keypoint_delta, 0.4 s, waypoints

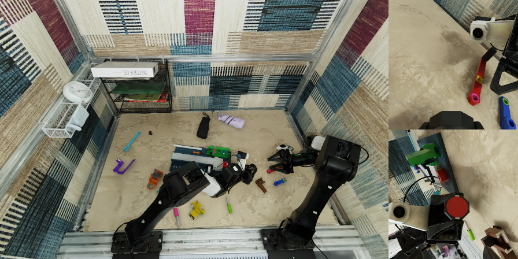R 365 778 419, -92 38 5, 33 87 -36, 54. L 278 815 412, 82 27 51, 57 -50 -65, 36. Camera 863, -1 78 63, 100 1 0

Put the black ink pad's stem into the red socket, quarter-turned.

R500500500499496502502504499 L515497503500478505512472501
